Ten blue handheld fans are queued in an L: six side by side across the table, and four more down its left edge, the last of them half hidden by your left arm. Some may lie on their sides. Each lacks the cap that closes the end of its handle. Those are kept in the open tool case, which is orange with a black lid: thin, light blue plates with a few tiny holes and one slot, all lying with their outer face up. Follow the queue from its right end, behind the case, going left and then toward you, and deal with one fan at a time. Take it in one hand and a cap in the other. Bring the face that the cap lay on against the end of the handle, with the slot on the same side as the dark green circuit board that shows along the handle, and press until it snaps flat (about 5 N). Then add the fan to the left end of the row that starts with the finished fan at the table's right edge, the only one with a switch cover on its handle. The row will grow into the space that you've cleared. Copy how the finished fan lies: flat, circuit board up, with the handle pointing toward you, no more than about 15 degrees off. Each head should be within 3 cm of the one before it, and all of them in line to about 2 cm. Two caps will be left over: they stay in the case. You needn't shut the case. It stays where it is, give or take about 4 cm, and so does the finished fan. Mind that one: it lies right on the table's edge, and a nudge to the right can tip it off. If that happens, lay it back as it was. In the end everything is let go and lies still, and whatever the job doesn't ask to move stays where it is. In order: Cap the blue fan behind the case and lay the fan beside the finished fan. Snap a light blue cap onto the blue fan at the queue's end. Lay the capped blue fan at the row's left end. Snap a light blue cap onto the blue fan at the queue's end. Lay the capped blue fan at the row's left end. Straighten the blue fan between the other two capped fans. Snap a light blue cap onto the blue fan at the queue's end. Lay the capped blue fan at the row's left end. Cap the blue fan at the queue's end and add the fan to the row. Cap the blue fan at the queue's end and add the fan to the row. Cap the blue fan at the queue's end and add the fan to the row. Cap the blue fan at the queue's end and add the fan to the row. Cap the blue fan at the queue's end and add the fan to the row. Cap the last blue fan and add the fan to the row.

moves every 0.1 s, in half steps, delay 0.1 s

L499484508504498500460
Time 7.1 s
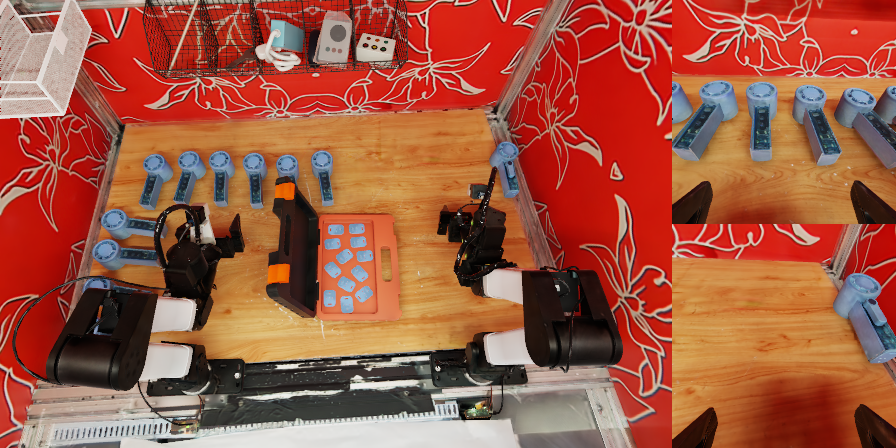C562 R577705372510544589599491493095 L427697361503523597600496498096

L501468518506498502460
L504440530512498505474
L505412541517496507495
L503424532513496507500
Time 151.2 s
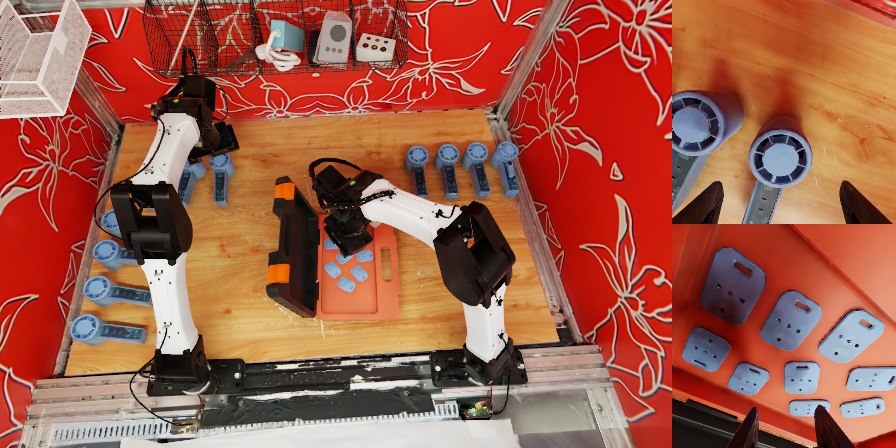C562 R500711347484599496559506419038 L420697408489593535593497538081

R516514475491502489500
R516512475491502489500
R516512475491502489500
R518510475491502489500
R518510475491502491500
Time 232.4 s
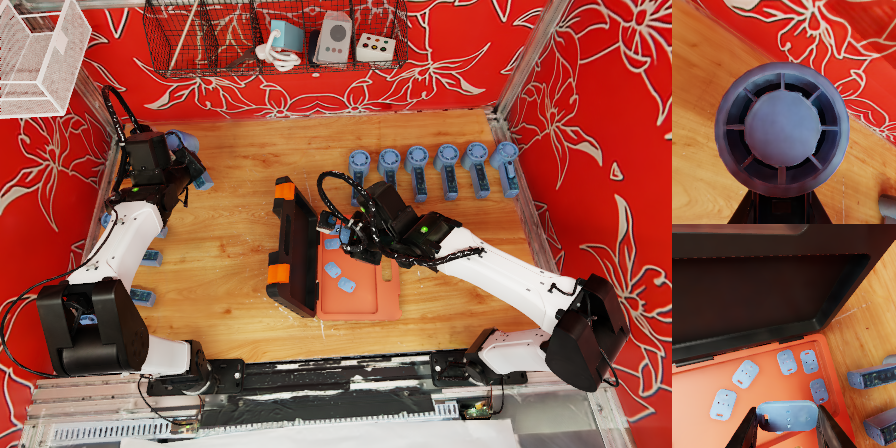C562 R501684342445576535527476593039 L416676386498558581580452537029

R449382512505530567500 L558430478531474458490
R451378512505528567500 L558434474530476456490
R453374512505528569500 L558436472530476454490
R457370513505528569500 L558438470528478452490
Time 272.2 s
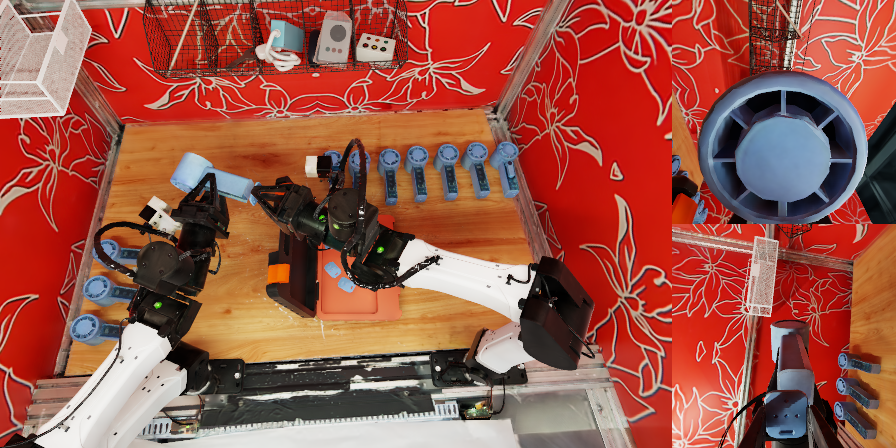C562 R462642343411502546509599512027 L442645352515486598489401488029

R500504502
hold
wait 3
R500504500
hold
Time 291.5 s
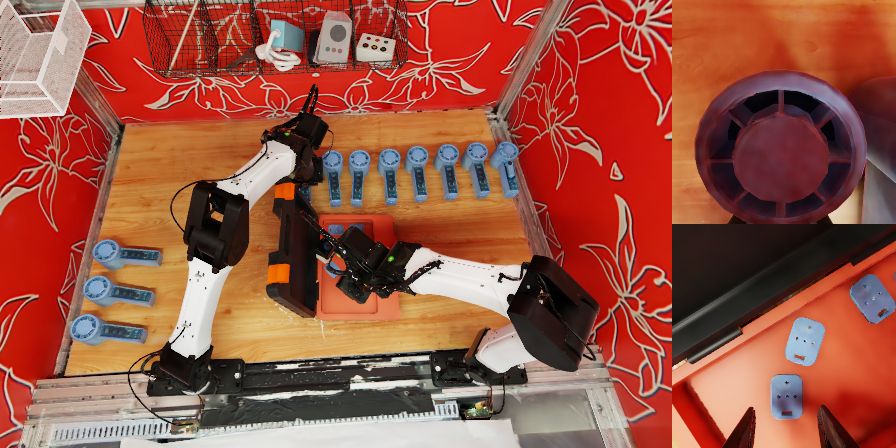C562 R503711327466592521552500586042 L476716399500594533600498503030

L500504500500500502519
L500490502
L502478504
L502478504
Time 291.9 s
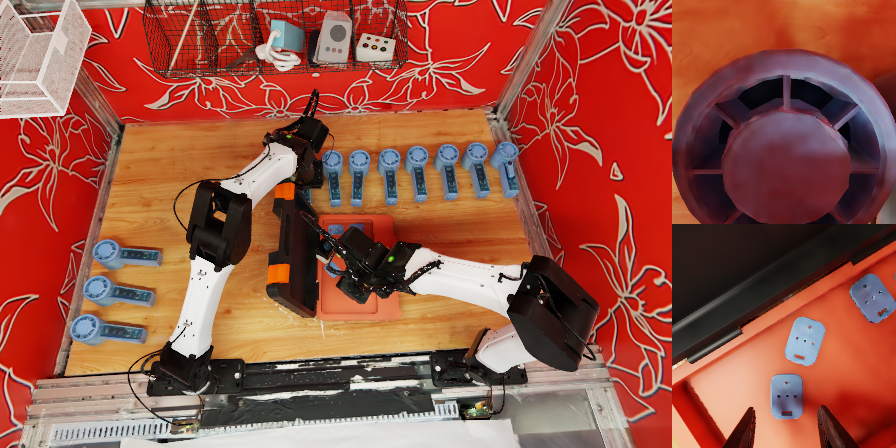C562 R503711327466592521552500586042 L476719399499595531600500503049

L500478504
L496444500502500500500
L494412494500500500500
L480382494498492496500
L464372493499486492500
L435394485495476490500
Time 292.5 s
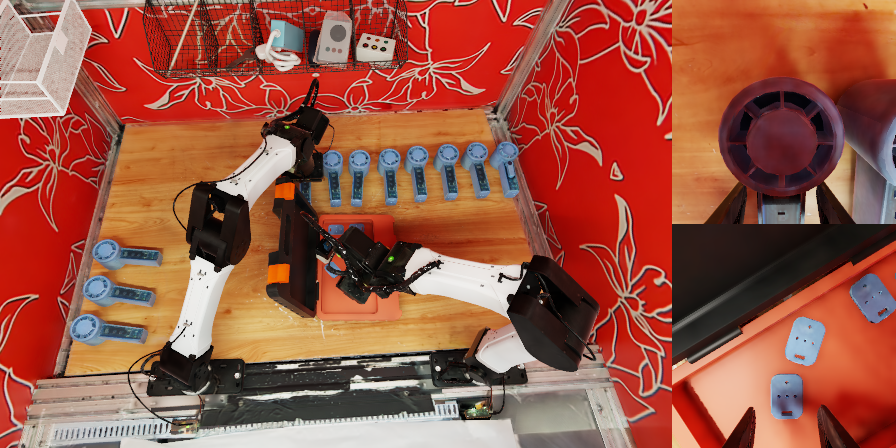C562 R503711327466592521552500586042 L476710399500595532600499505049

L413420479491470487500
L410442477489468487500
L414460471487468487500
L419474464485468487500
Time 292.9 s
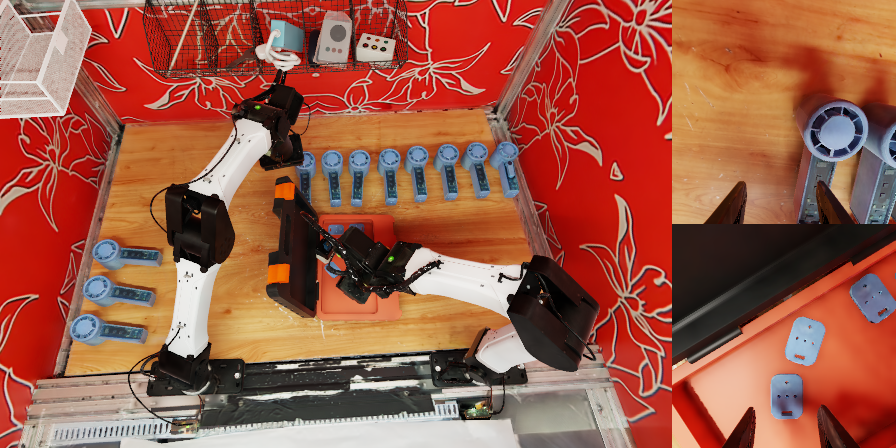C562 R503711327466592521552500586042 L463697400499595531598494520049

L423478460487468487500
L421478460489466487500
L421476460491466487500
L421478458491464487500
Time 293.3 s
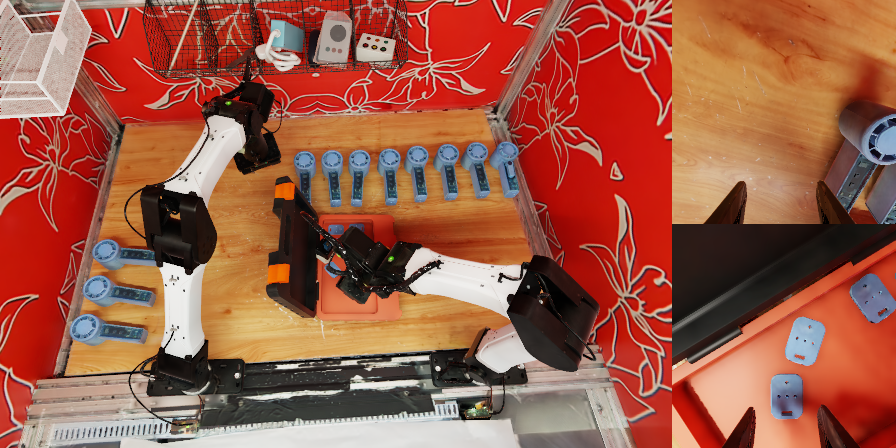C562 R503711327466592521552500586042 L449695395498597525592492537049

L421482456491464487500
L424486452491464489500
L424488448491464491500
L426490448490464493500
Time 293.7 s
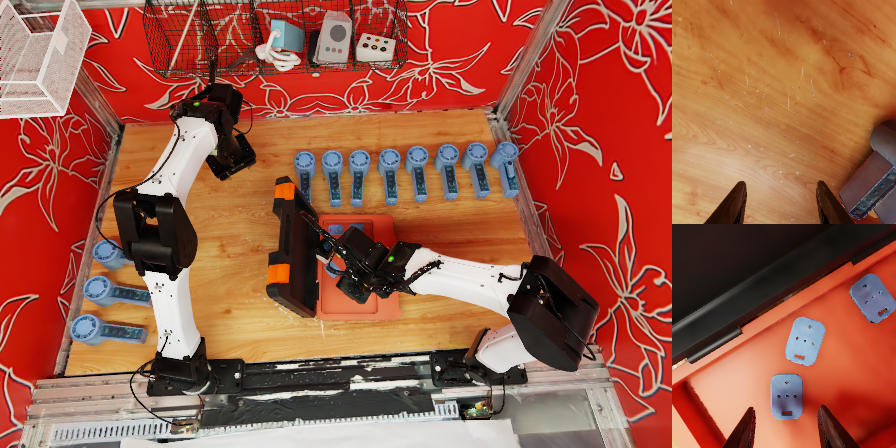C562 R503711327466592521552500586042 L435694390498598521583490555049

L428490446492464493500
L426492444492464495500
L428494442494466498500
L428492442496466500500
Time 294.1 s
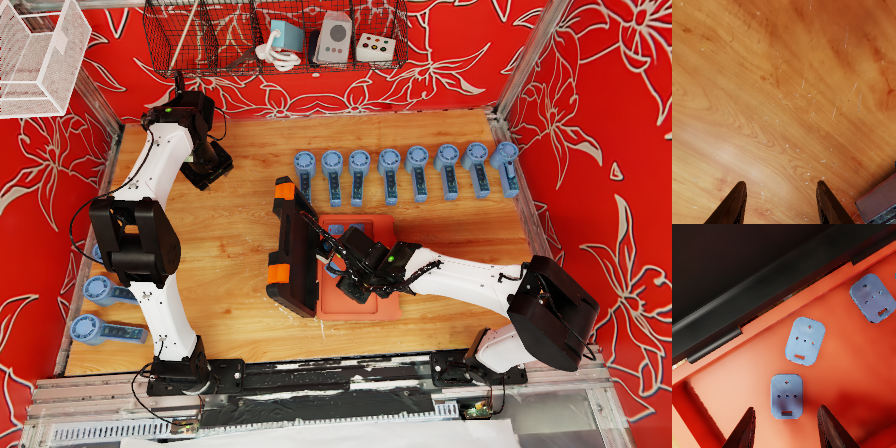C562 R503711327466592521552500586042 L423694383495599516571492570049

L426494442496466502500
L424492444498464502500
L422492446498464506500
L422494442499464508500
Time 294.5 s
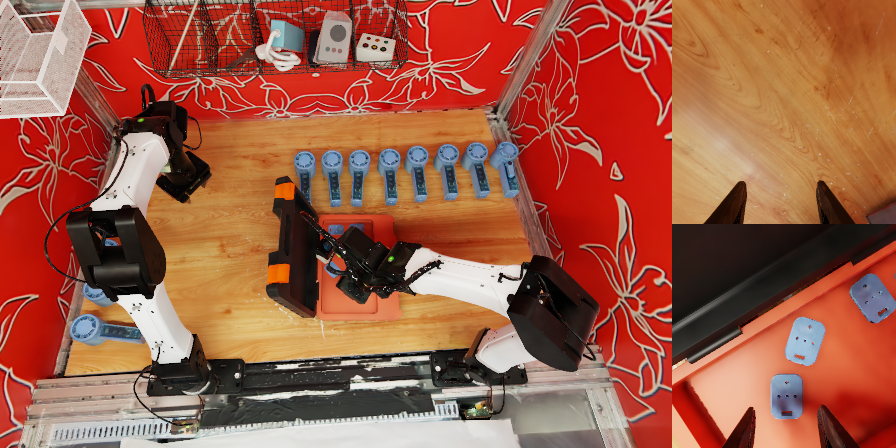C562 R503711327466592521552500586042 L411694374493599512557494582049

L424494442499466510500
L425494438499466510500
L424492440499466512500
L425494438499468512500
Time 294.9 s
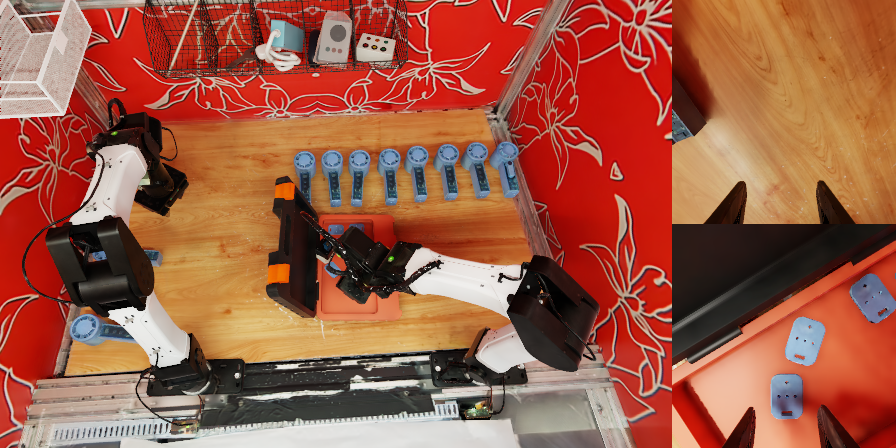C562 R503711327466592521552500586042 L399694365488599509541496591049

L427494436499468514500
L425494434501468516500
L427494434501468516500
L430496440503472518500
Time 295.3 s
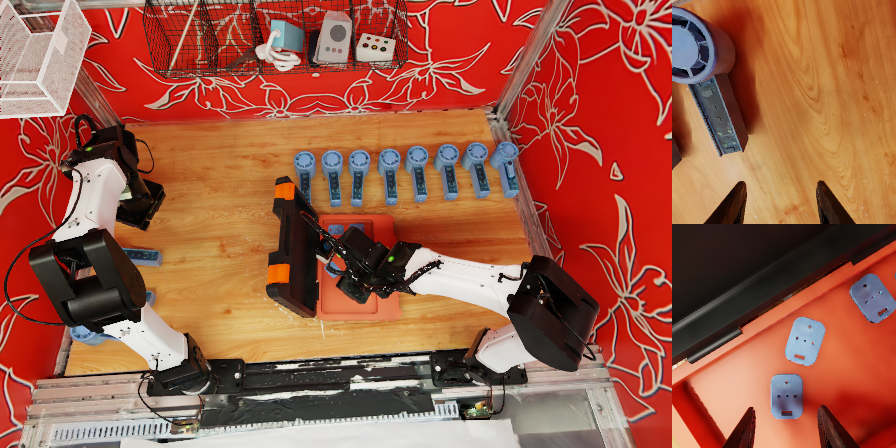C562 R503711327466592521552500586042 L388694356481598507525498597049

L438496449503474516500
L447498458503480514500
L455498464501482512500
L462498469501486512500
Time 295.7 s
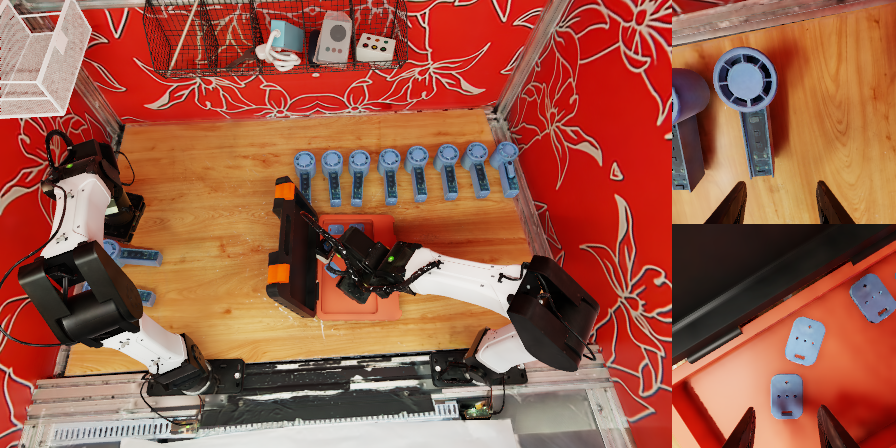C562 R503711327466592521552500586042 L379694349474596505512498599049

L474498476501490510500
L484504479500494506500
L489508481498496504500
L491512481
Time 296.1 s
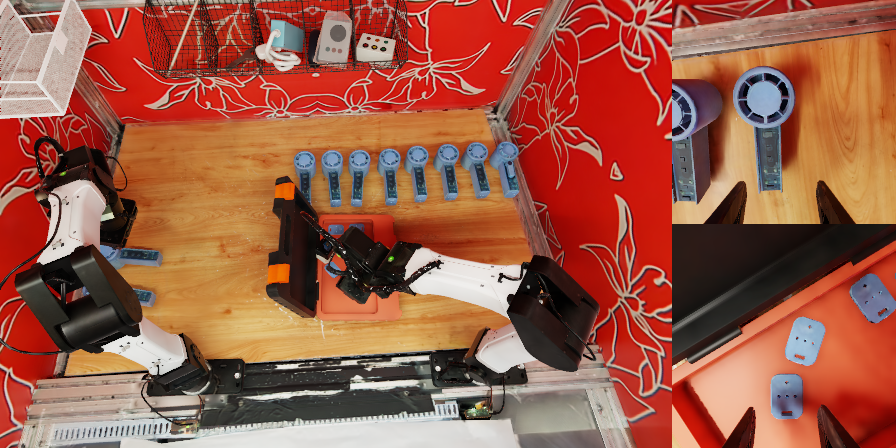C562 R503711327466592521552500586042 L375694346471596505508497600049

L493514481496496502500
L494512479496496502500
L492512479496496502500
L493508481
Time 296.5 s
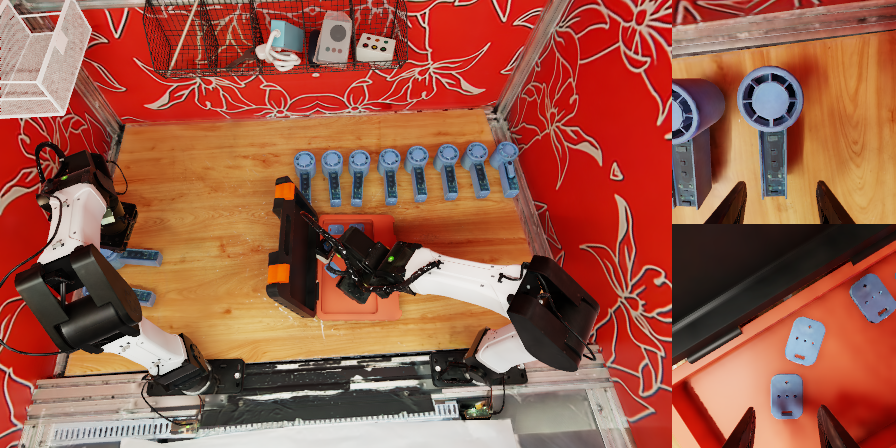C562 R503711327466592521552500586042 L375697345471596504507498600049

L493504485
L495500490
L495500490
L497500488
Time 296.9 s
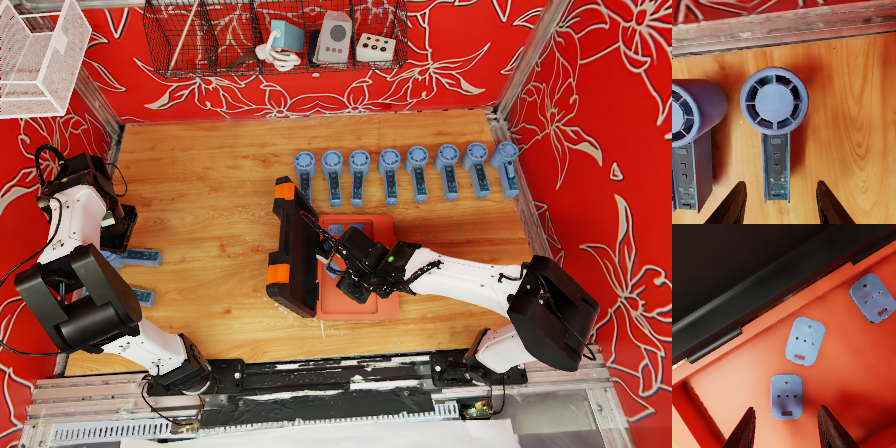C562 R503711327466592521552500586042 L375697344471596503506498600049

L497500488
L497500488
L499498492
L498498494
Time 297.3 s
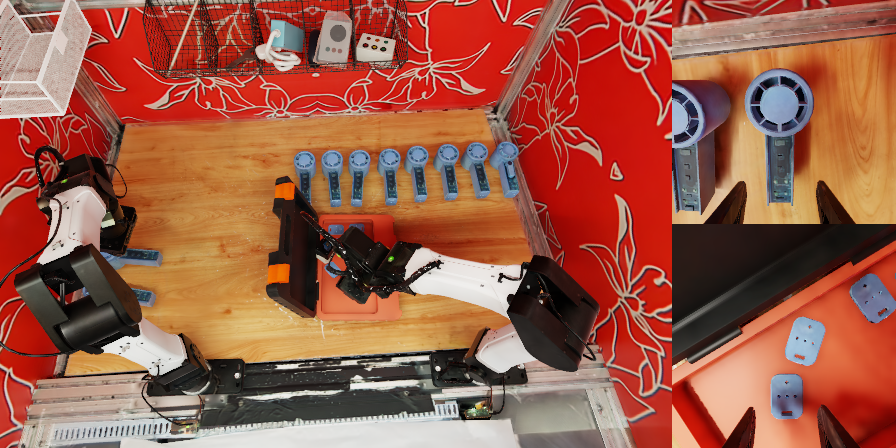C562 R503711327466592521552500586042 L374698343471596502505499600049

L500498498
hold
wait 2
R498512504502502502500 L496514506502502502500
R497522508502506502500 L489526509504502502500
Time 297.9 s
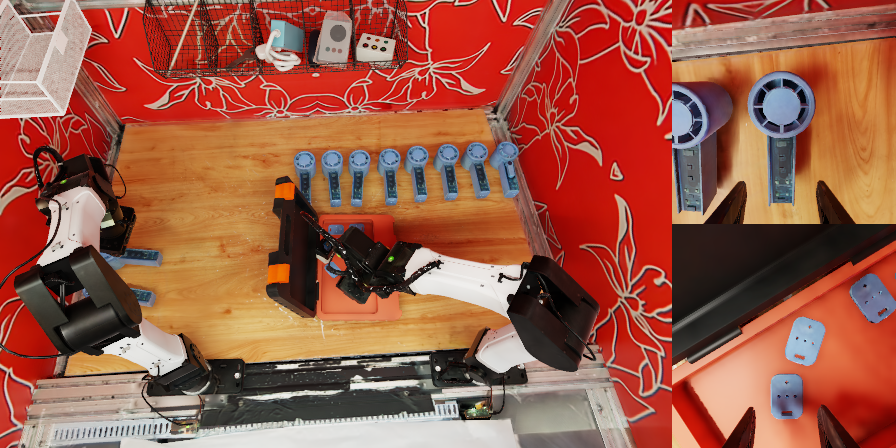C562 R503712327466592521552500586042 L374697343470595502505499600049

R495526508 L487550507
R493522508 L485558509
R493518508 L487552511
R498520506 L489550515
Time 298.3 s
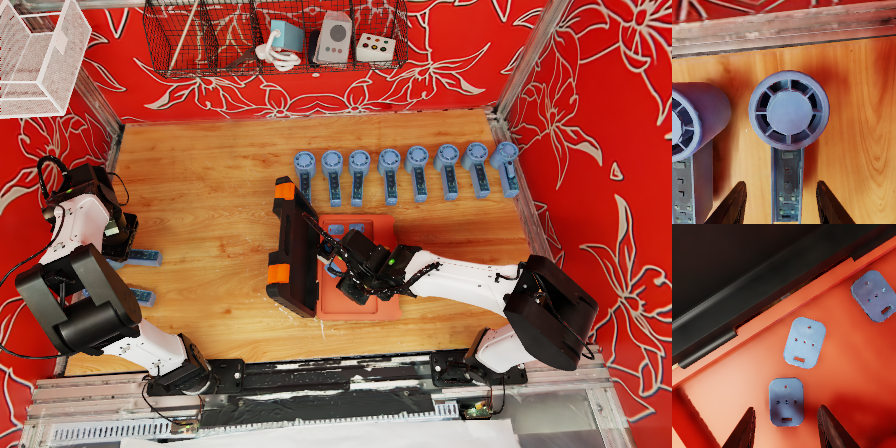C562 R503713327464591522553500585042 L373703342470595502505499600049

R500520504 L489546515
R500522502 L491548511
R500522502 L493544510498502498500
R500520504 L495538510
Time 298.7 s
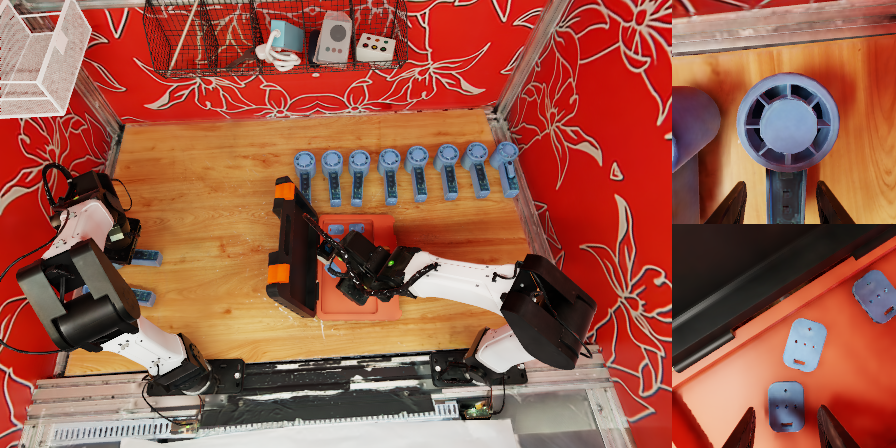C562 R503715328464591522553500585042 L372709342469595503505498600049

R500518502 L495532510
R500518502 L498532504
R502520500 L498532502
R502522500498500496500 L500534500494502496500
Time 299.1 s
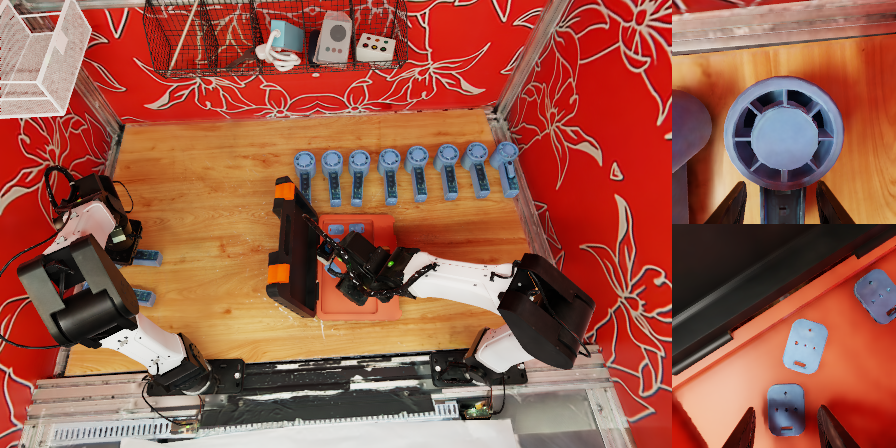C562 R503715328464590522554500584042 L371711343469595504504498600049

R502522500 L500532500494502496500
R502518500 L500528502
R502516500 L500522502
R502514500 L502518502
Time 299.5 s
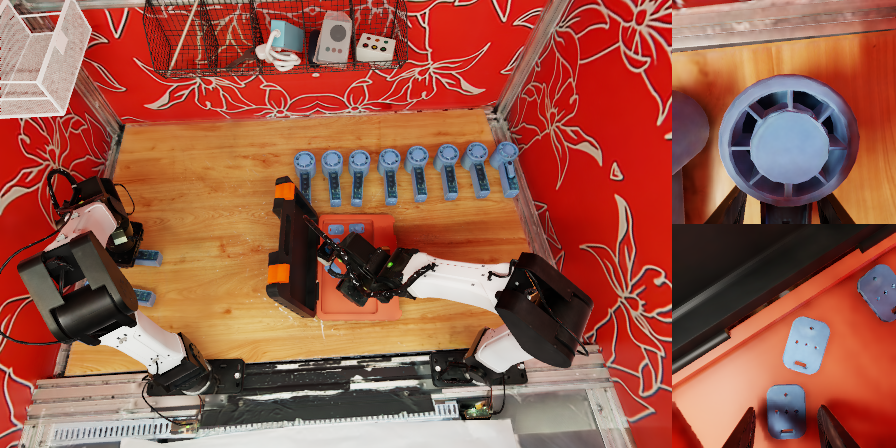C562 R503716328464591522554501584042 L371713342469595502504499600049

R500514500 L502518500
R500514500 L502518500
R500512500 L502520500
R500506500 L502516500
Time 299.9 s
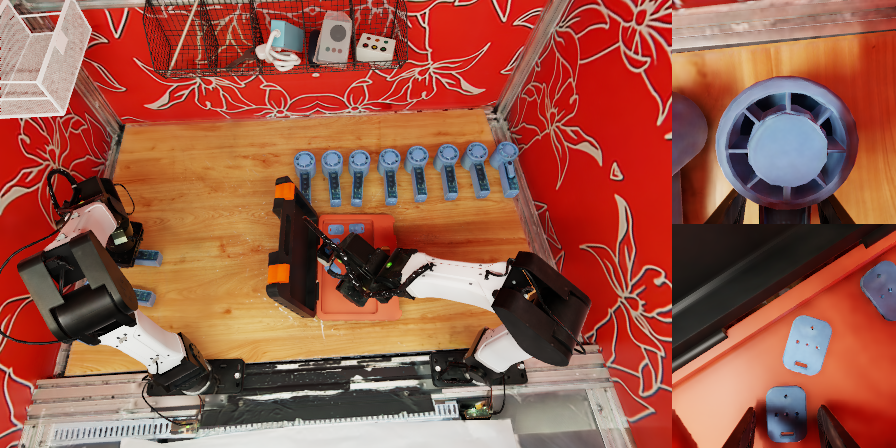C562 R503718328465591522554501584042 L371714342469595502505499600049

L502510500
L502504502
hold
hold
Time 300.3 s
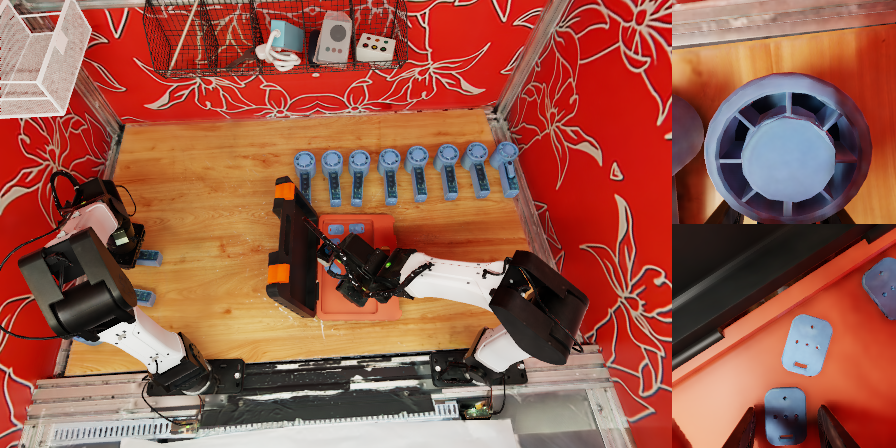C562 R503718328465591522554500584042 L371716342470595501505500600049

hold
hold
R500500500500498500478 L502500500500500498460
R500500500500498500478 L502500500500500500460
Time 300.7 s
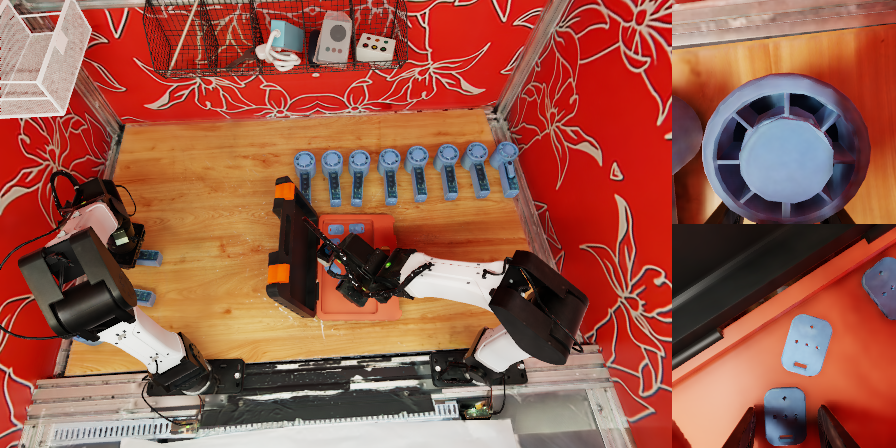C562 R503718328465591522554500584037 L371716342470595501505500600040

R500500500500498500488 L502500500500500500469
R500500500500498500494 L502500500500500500472
R500500500500498500494 L502500500500500500471
R500500500500498500494 L502500500500500500471
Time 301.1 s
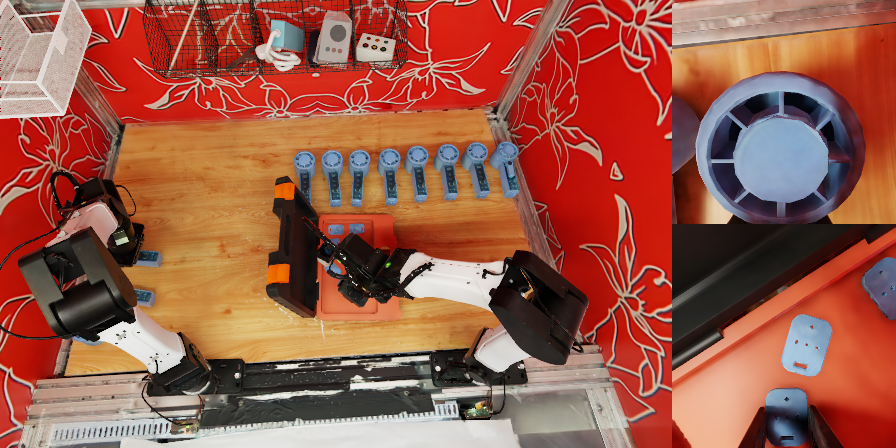C562 R503718328465591522554500584027 L371716343470595502505500600029

R502470498498502500504 L508462497
R504440496498504500500 L517426493498498498490
R496416502497516508500 L519402493
R481396509502528522500 L516384499
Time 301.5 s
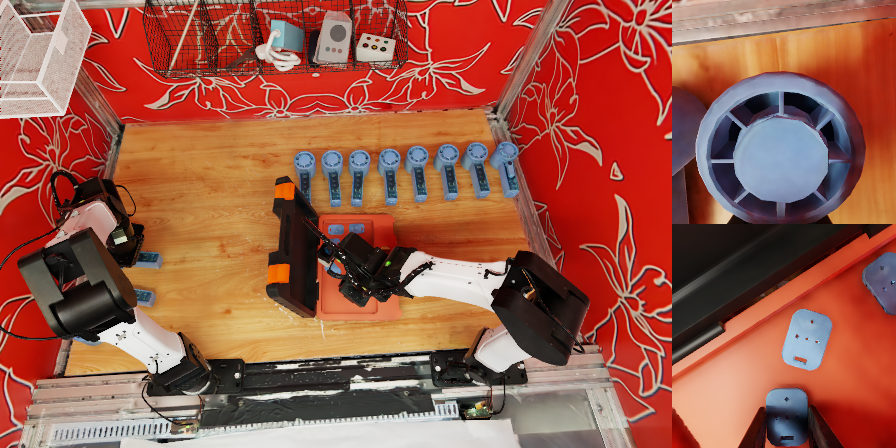C562 R504716327467592521554500584027 L372713341472596499505503600029

R477402508502538530500 L520390504506498502490
R477414506499544532500 L524402502508498503490
R477418508499546536500 L535414509514500503490
R473414512501548540500 L545416516522502506490
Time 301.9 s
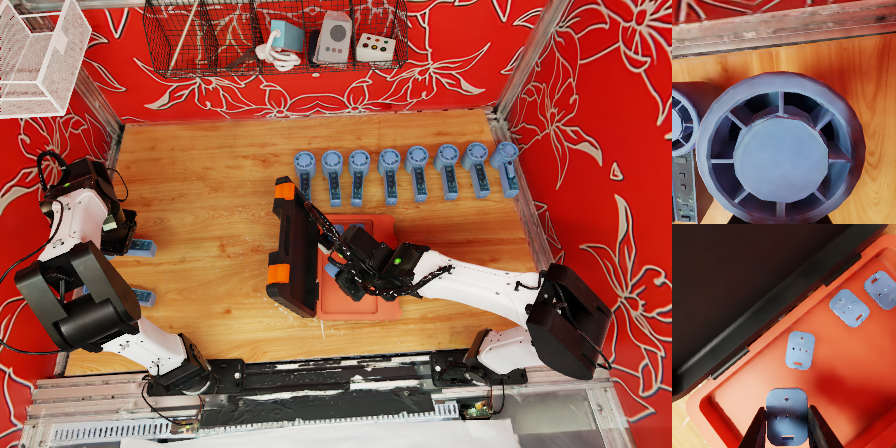C562 R501704328459587527565507576027 L374700343471596502506500600029

R471408514501548544500 L554418524530502506490
R467406515502546548500 L556420528536504507490
R469406518500546550500 L558426529540504507490
R469406518500546550500 L560434523540504505490
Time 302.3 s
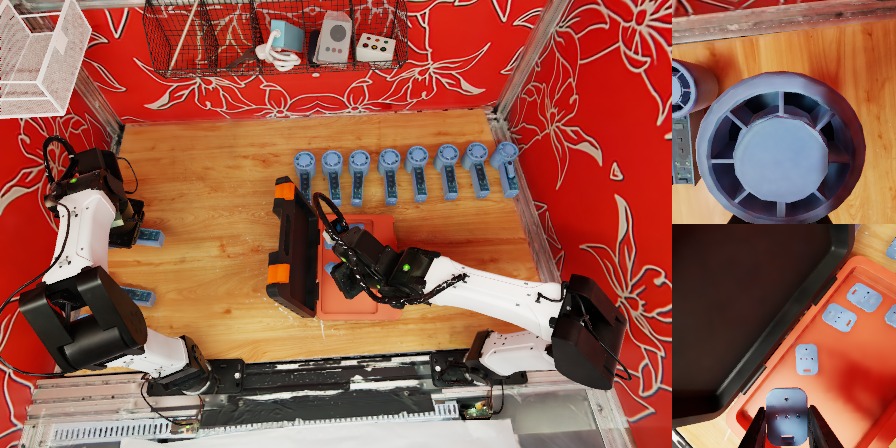C562 R498696328452581535577519561027 L383690346469594514510489599029

R471406518500544552500 L562438525542504503490
R471406518500544552500 L562438529546504502490
R473404518498542554500 L562438531548506500490
R475404518498542556500 L562436531550506500490
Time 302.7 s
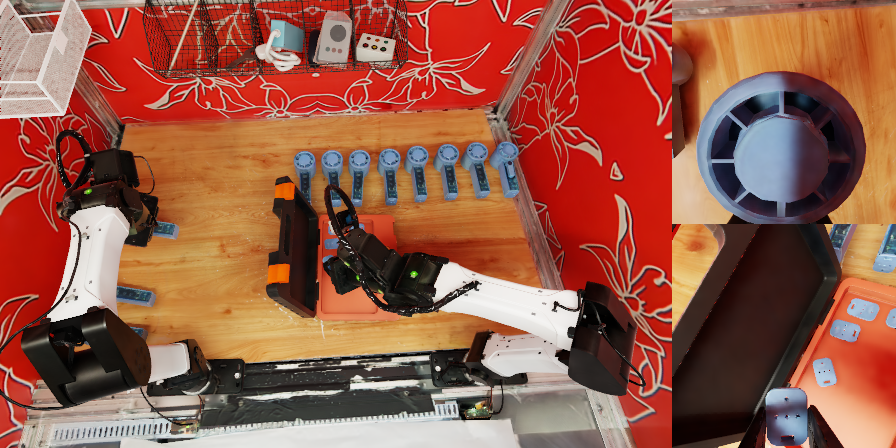C562 R494687329445571543582536546027 L393683348469590530515473595029

R477402518495542558500 L564434533552508498490
R477400516495540558500 L564432533554508496490
R479402516495540560500 L564432533555508492490
R481400517495538560500 L564428533557508490490
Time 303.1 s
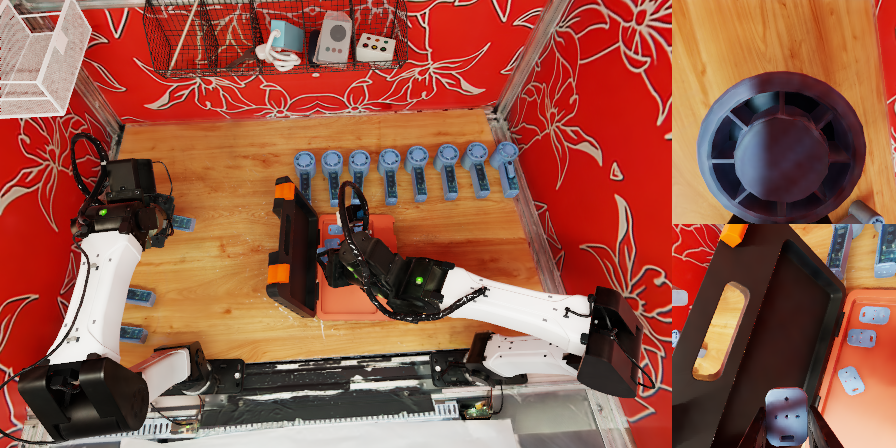C562 R491679329439561551579554530027 L404678350473583549521455587030

R483398517495538562500 L566426531557508488490
R487398517493536562500 L568424531557510486490
R487398515493536562500 L568422529558510482490
R489398515491534563500 L568418527558512480490
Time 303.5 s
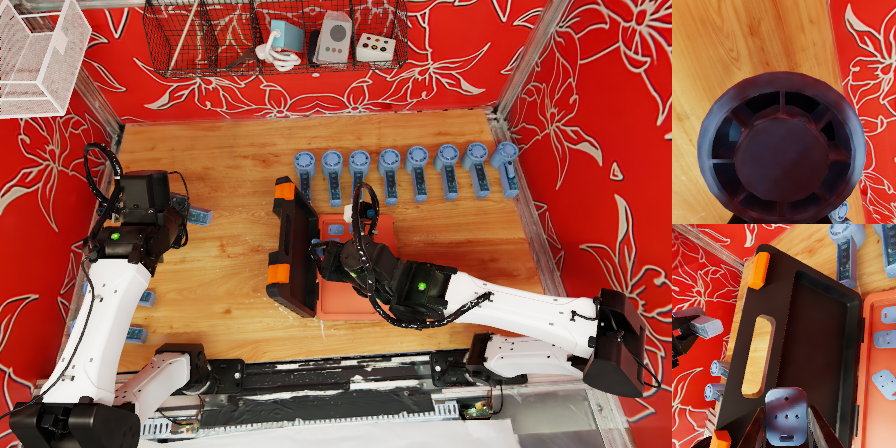C562 R488671330436550558569571515027 L415672352481572567524437574030

R489396515491534563500 L568416523556512478490
R491394515491534565500 L571412522556514476490
R491392515491532567500 L573410520556514474490
R493390515491532567500 L573410516554516472490
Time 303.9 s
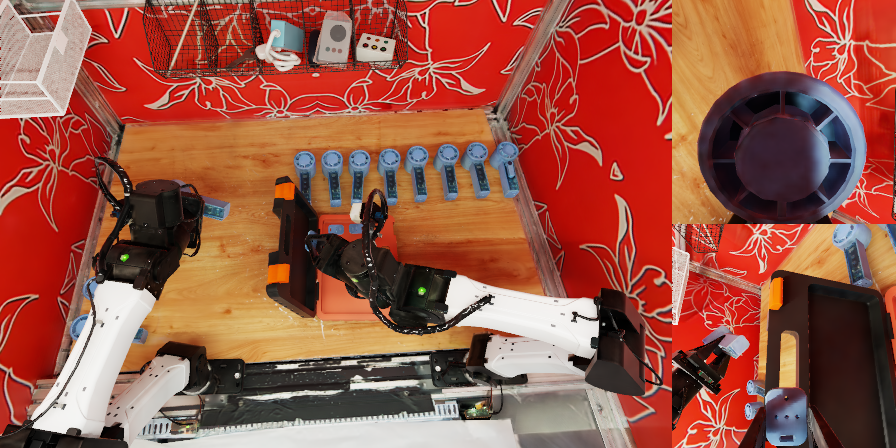C562 R486664331434539564553585502027 L426666353492558581523422558030

R493392515491530567500 L571408512555516468490
R493394515491530567500 L569404509553516466490
R489402517489530567500 L572402506553518466490
R486408519487528565500 L574398502551520464490
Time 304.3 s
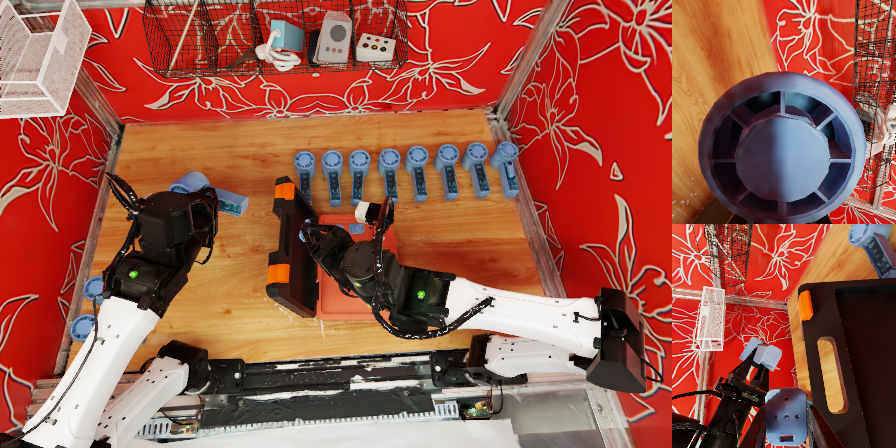C562 R484654332435526571529595492027 L436661353506544590519411542030

R480422519490522555500 L564406497545520465490
R479432516492518546500 L552412496541516469490
R477442514497512536500 L541420495534512475490
R481450511498510530500 L535428495530510478490
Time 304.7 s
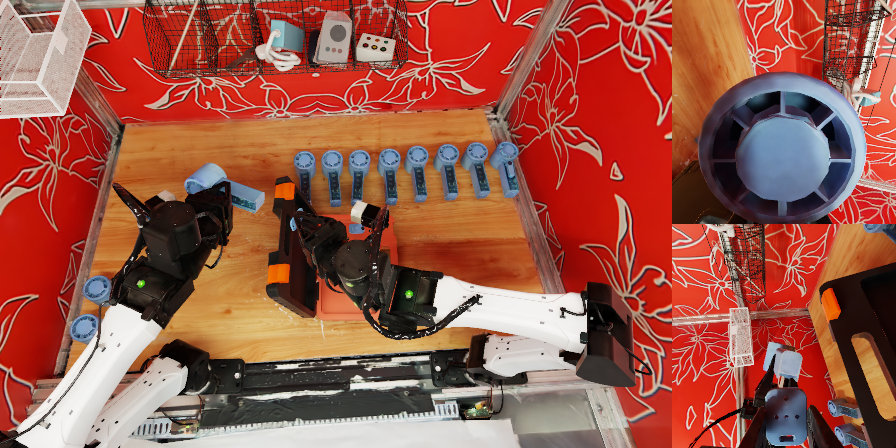C562 R480649334437518576509598484027 L446655353518531594511405529030

R485456511500508522500 L525436494525508482490
R487458509501506518500 L519442493523506484490
R487460511501504516500 L517446493521506486490
R487464511501504514500 L517448493521508486490
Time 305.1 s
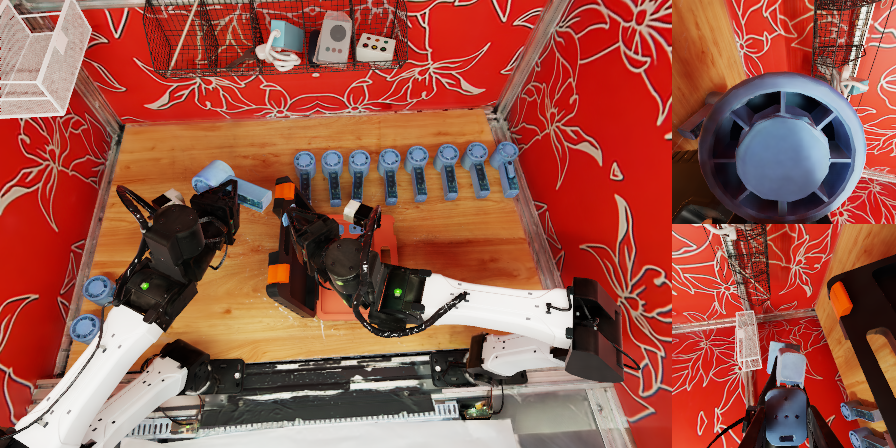C562 R477648336438515577503598483027 L449653353523526594508403525030

R485468513501504512500 L517448493521508486490
R489468511503504512500 L515448493519506485490
R495466510503504512500 L513448493519506487490
R501464508503504512500 L508448495519504487490
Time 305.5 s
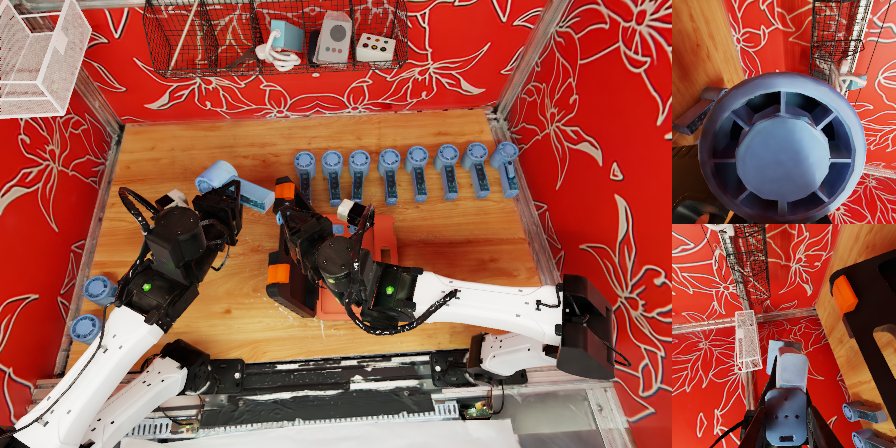C562 R474648337438516577503598482027 L451653352525524594507403523030

R503464508503504512500 L506448494519504489490
R504464506503504510500 L506450494517502489490
R502464506503504510500 L506450494517502489490
R502468506501504510500 L504456496515502491490
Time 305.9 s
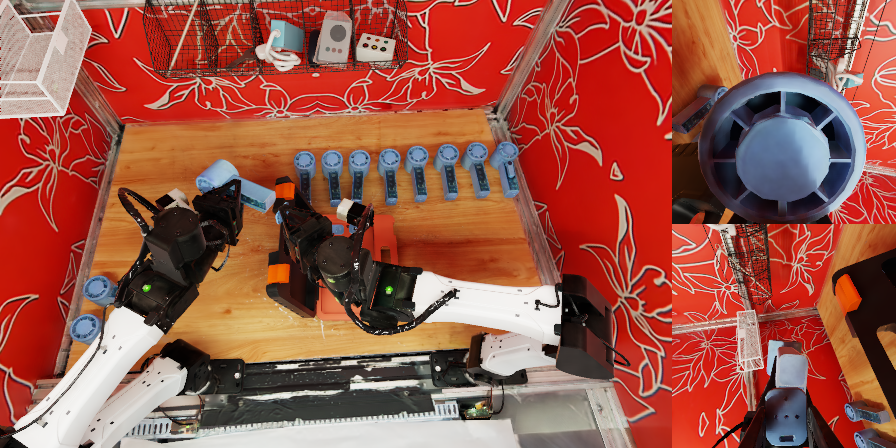C562 R474647337438514577501598483027 L451651352526522594506402521030

R504480504502502506500 L502464498513502493490
R504492502 L500478500508500495490
L500486500
L500494500
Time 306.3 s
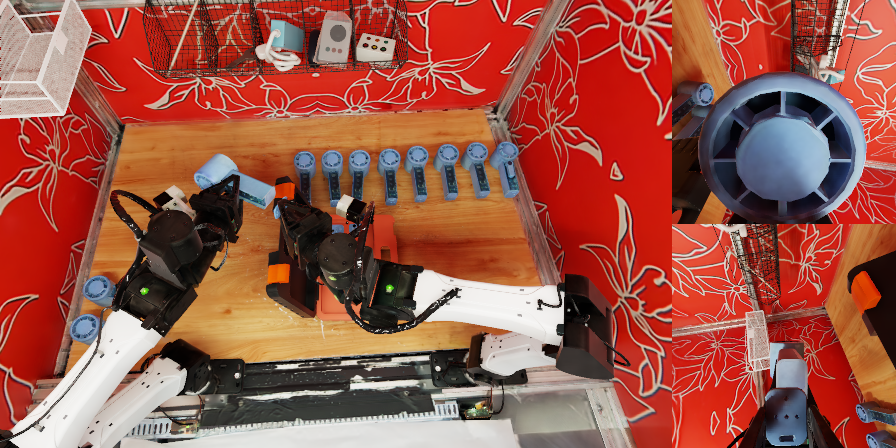C562 R474643337438511578498599484027 L452647352527516595502401515030

hold
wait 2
R499502508500500502500
R499504514
R495504518498498504500
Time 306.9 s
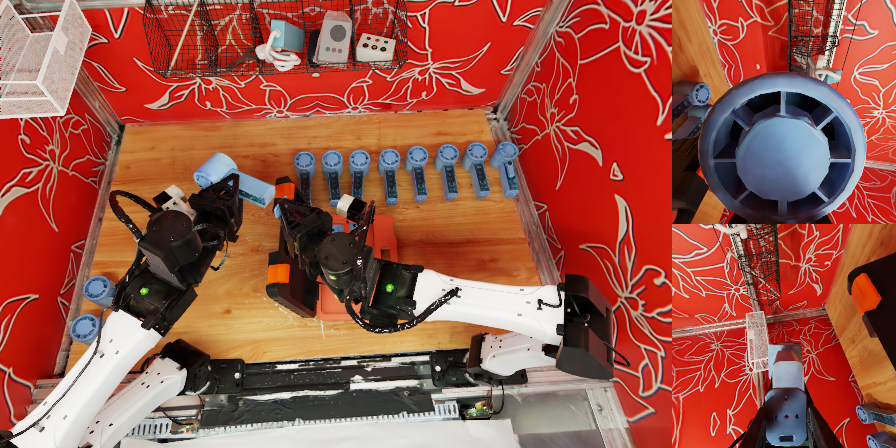C562 R474643338439511578497599484027 L452646352527515595502401515030

R491506515
R485508511498494502500
R479510506
R476508504
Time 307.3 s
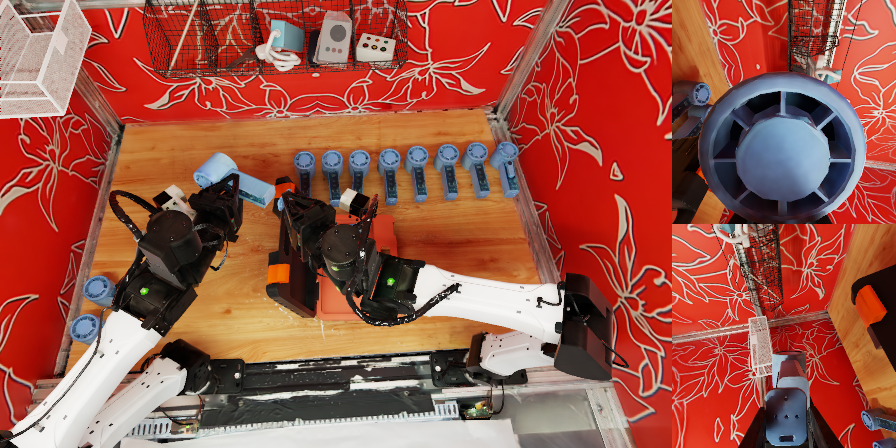C562 R475643341440511579496599483027 L452646352527515595502401515030

R474506504
R476502504
R480500502500496502490
R484502501
